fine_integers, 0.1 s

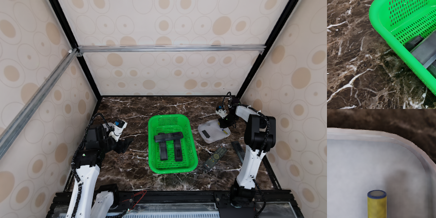R 440 -355 24, 19 9 -98, 35 -94 -1, 9. L 248 245 223, 68 -46 -57, -56 -83 0, 72. Camera -129 65 881, 65 -1 -76, -1 -100 1
43980,-35468,2400,-30267,-5398,-3159,930,24825,24464,22277,24577,-7591,12810,7186

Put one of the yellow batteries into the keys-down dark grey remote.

41310,-36556,6564,-30653,-4937,-2762,0,24827,24463,22297,24577,-7592,12811,7274
